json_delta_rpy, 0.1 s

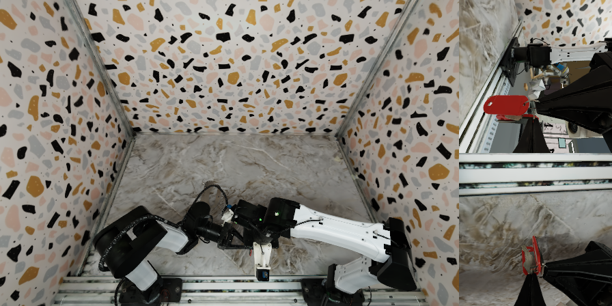R 109 -36 147, 5 12 -99, 2 99 12, 2. L 110 -9 133, -34 -94 -9, -9 -6 99, 2. Camera -121 57 875, 64 -1 -76, 0 -100 2

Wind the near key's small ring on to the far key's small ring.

{"right": {"grip": 0.00}, "left": {"position": {"x": 0.5, "y": -0.5, "z": 0.0}, "grip": 0.00}}
